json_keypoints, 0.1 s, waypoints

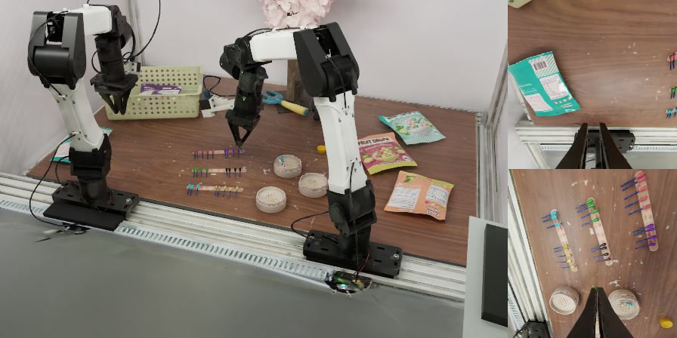R 212 17 105, -7 16 -98, 100 -1 -7, 4. L 212 343 141, 4 0 -100, -1 -100 0, 15. Camera -916 -390 828, 79 26 -56, 31 -95 0
{"right": {"points": [220.5, -2.6, 223.6, 200.2, 17.2, 106.3, 224.6, 16.9, 104.6]}, "left": {"points": [207.3, 342.8, 261.3, 212.2, 325.3, 141.4, 212.5, 360.4, 141.5]}}

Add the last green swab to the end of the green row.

{"right": {"points": [213.3, 51.8, 206.4, 197.5, 68.5, 88.0, 216.7, 55.7, 85.9]}, "left": {"points": [206.7, 342.7, 261.3, 212.0, 324.9, 141.3, 212.3, 361.1, 141.5]}}
